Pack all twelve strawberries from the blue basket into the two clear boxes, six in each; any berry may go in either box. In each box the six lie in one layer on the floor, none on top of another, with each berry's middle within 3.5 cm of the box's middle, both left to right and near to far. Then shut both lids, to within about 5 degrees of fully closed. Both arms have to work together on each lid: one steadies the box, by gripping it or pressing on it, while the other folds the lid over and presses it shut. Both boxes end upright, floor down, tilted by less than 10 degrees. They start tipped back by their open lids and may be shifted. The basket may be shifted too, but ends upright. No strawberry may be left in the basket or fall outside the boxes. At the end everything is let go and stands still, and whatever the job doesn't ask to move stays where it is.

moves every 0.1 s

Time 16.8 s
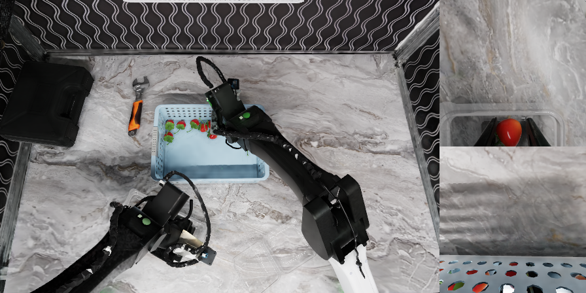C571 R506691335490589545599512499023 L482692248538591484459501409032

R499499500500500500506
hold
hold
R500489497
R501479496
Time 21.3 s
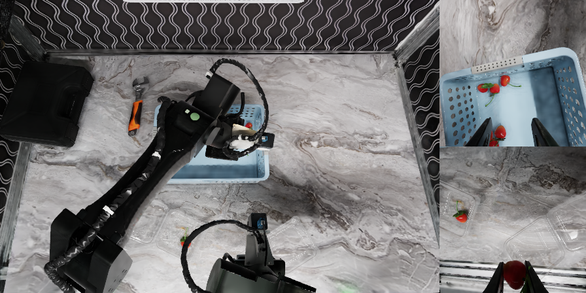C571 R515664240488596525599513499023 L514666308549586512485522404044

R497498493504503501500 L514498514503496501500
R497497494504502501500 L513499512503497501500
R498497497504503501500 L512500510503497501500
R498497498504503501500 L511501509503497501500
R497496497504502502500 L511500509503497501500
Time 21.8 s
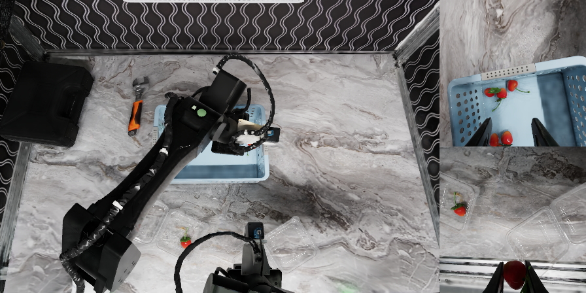C571 R513665236489596524599512499023 L517666311550586514486523404044

R496495498504502502500 L511499510503497501500
R497494500504502502500 L509499508503497501500
R499494503504502502500 L507499506502498501500
R499492505505502502500 L505500505502498501500
R499492505505501502500 L506500505502498501500
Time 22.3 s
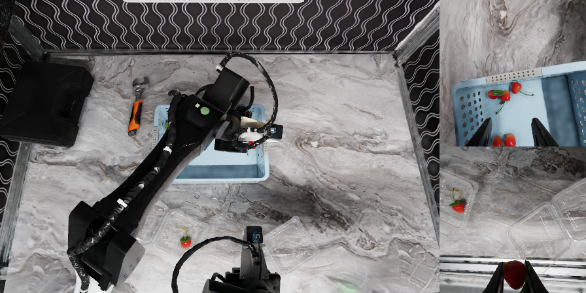C571 R513666235490597524599511498023 L518666313550585514487524404044

R499492505505501502500 L505500504502498501500
R498492505505501503500 L505500504502498501500
R498492505504501503500 L504499503
R498493504503500503500 L503499503
R498493503502500503500 L502499503
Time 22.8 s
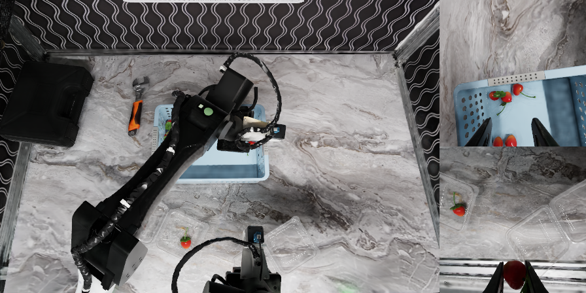C571 R513665236490596527599511497023 L519666313549586516488525404044

R498494502 L501499502
R498497501
R498499500
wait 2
R498512500 L504512501
R498523500 L507523502
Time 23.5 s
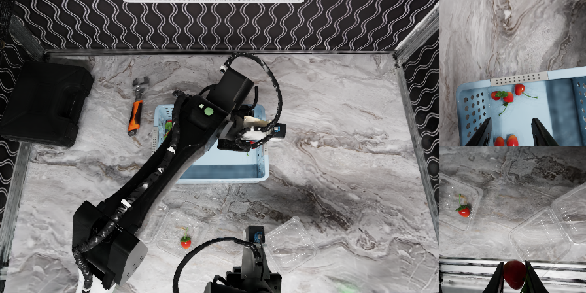C571 R512664236487595528599514498023 L520666314549585517489526404044

R499536500 L510536502
R502545499499501498500 L510545501
R500545500 L510546503
R499542500 L510542505
R499530500 L507527505
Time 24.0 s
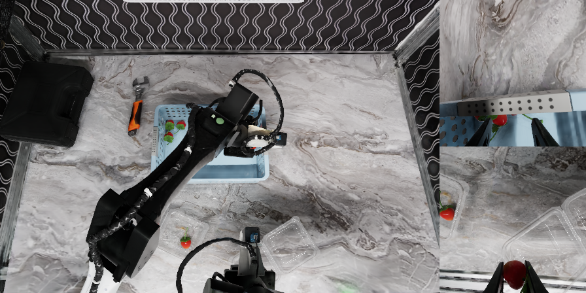C571 R512677236488595528599514498023 L524682315548586516488524404044

R500527500 L506524504
R501525500 L505522503
R504528499 L505524502
R506525499499501497500 L503522500
R506523499499501497500 L501516499
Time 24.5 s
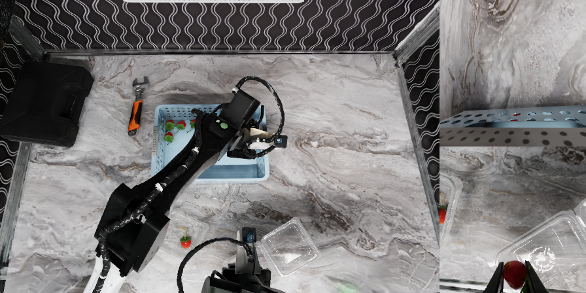C571 R511682236486595529599516498023 L526689316549586517489526404044

R506522499499501497500 L499508499
R507523499499501497500 L499505498
R508523498499501496500 L499505498
R509522498499501496500 L499504498
R508522498499501496500 L499502498
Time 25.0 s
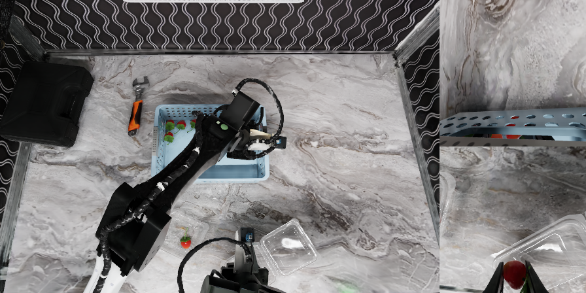C571 R510686237485595529599516498023 L526690316549586517489526404044

R509522498499501496500
R509519498499501496500 L499501498500500500495
R509516498499501496500 L499501498500500501495
R509513498499501496514 L499500498500501501492
R510513498499501496507 L498500499500500501492
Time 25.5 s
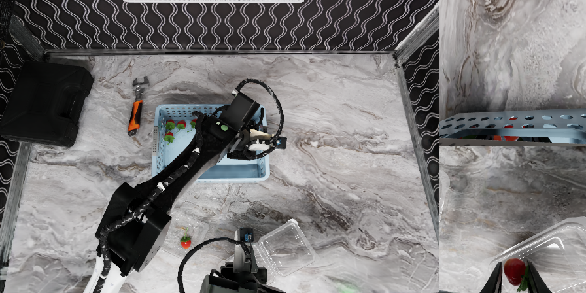C571 R510688237485594529599517497030 L526691316549585517489526404035

R511513498499501496500 L499500499500500501492
R511513497499501496500 L498499500500500501492
R510511498499500496500 L498499500500500501492
R505507499 L498499500500500500492
R502502500 L499498501500500500492
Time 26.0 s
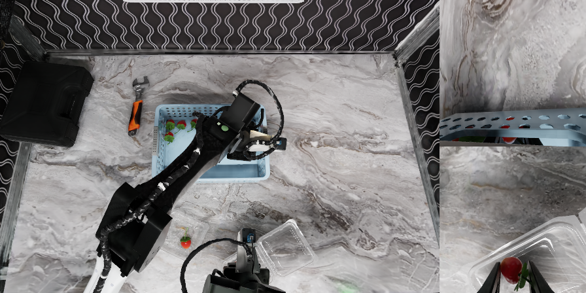C571 R512691236488595528599513497030 L526691315549586517489525404022

L500498501500500500492
L499498501500500500492
L499498501500500500495
L500498501500500500495
L500498500500500500506
